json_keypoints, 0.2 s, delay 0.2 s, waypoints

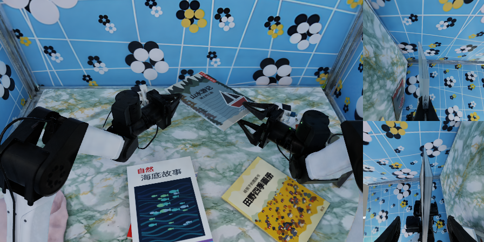R 437 -171 166, 67 74 0, -9 8 -99, 61. L 501 14 173, 71 -71 -4, 4 -2 100, 4. Camera -101 12 716, 68 -1 -73, -1 -100 0
{"right": {"points": [356.7, -260.3, 166.7, 441.0, -174.7, 206.6, 433.5, -168.1, 126.1]}, "left": {"points": [415.9, 98.7, 177.4, 501.1, 13.7, 184.6, 500.3, 14.1, 160.9]}}

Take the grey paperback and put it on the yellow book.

{"right": {"points": [369.1, -251.7, 166.1, 453.3, -165.4, 200.5, 446.0, -160.0, 128.6]}, "left": {"points": [415.8, 99.2, 179.6, 500.4, 13.6, 185.1, 499.7, 14.0, 165.1]}}
